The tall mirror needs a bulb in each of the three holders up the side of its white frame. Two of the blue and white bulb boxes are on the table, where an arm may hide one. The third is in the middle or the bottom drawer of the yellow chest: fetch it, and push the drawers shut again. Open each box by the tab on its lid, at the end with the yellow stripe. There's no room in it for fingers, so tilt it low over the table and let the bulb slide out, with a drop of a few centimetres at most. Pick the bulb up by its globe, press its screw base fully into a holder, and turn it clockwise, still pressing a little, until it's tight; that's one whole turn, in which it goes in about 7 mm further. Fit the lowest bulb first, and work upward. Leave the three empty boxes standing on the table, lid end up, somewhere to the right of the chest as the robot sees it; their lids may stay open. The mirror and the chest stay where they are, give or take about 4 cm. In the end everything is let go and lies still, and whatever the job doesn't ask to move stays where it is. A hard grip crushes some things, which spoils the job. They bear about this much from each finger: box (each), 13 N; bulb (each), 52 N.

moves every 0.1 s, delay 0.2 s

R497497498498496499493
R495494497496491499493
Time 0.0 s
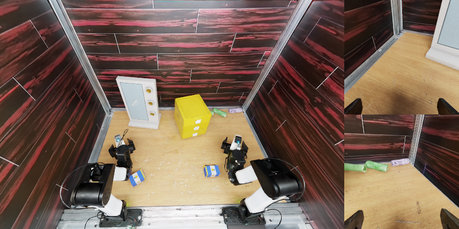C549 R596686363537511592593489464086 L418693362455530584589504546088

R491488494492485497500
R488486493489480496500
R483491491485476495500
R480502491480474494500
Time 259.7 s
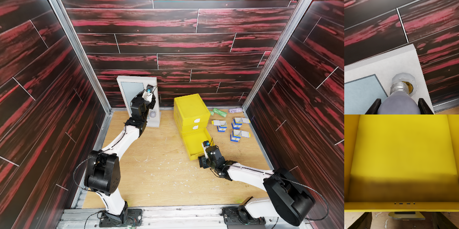C549 R549709346482576562596500528068 L465630409508498600594533493041

L500503502
hold
hold
hold
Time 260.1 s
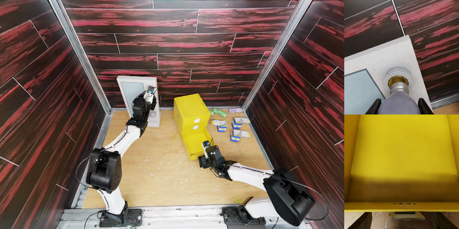C549 R549709346482576562596500528068 L466632410509500600594534492041

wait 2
L500500501
L500500502
L500500504
L500500505
L499499505
L499498505
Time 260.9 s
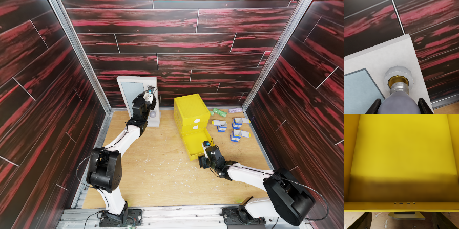C549 R549709346482576562596500528068 L466633411509501600594534492041

L499498503
L500498502
hold
hold
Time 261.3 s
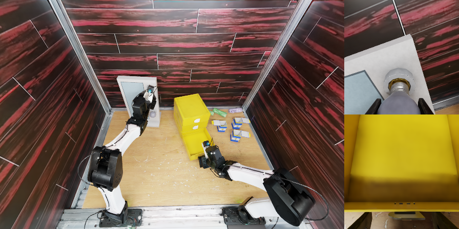C549 R549709346482576562596500528068 L465633412509500600594534492041

L501499501498501477500
L501499501496501453500
L501499503495501448500
L501499504496501453500
L501500504495501445500
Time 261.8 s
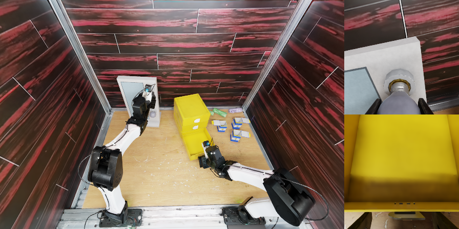C549 R549709346482576562596500528068 L465633412509500600599507491041

L501500502494501434500
L501499504494501438500
L501499506495501448500
L501499505494501443500
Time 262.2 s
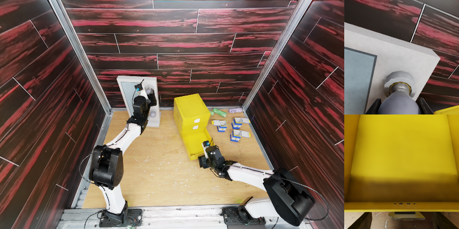C549 R549709346482576562596500528068 L465632413509500600589455492041

L501499503493502433500
L500499501493502423500
L500499501492502418500
L500498501492502415500
